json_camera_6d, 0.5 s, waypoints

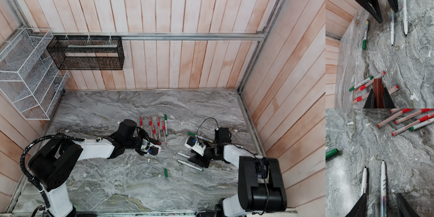R 139 226 901, -64 25 72, 40 -69 60, 44. L -32 165 907, 81 12 58, -21 97 10, 12. Camera 878, 0 -64 -77
{"right": {"position": [0.139, 0.226, 0.901], "rotation": [-0.652, -0.675, -0.346, 0.400, -0.694, 0.599], "gripper": 0.044}, "left": {"position": [-0.032, 0.165, 0.907], "rotation": [0.551, 0.201, -0.810, -0.213, 0.972, 0.097], "gripper": 0.012}}

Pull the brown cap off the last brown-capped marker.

{"right": {"position": [0.165, 0.241, 0.862], "rotation": [-0.652, -0.674, -0.346, 0.393, -0.691, 0.606], "gripper": 0.046}, "left": {"position": [-0.032, 0.165, 0.907], "rotation": [0.551, 0.201, -0.810, -0.213, 0.972, 0.097], "gripper": 0.000}}
